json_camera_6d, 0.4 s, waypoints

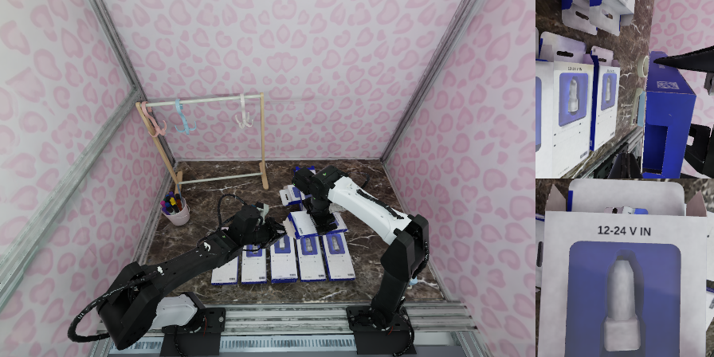R 178 153 790, 11 60 79, 31 74 -60, 89. L 61 179 762, 84 3 55, 43 -65 -63, 0. Camera 876, 0 -64 -77
{"right": {"position": [0.178, 0.153, 0.790], "rotation": [0.944, -0.314, 0.100, 0.309, 0.738, -0.600], "gripper": 0.089}, "left": {"position": [0.061, 0.179, 0.762], "rotation": [-0.338, -0.759, 0.556, 0.432, -0.650, -0.625], "gripper": 0.000}}

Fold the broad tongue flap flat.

{"right": {"position": [0.177, 0.154, 0.789], "rotation": [0.947, -0.307, 0.094, 0.299, 0.740, -0.602], "gripper": 0.087}, "left": {"position": [0.075, 0.162, 0.742], "rotation": [-0.354, -0.742, 0.569, 0.330, -0.668, -0.667], "gripper": 0.001}}
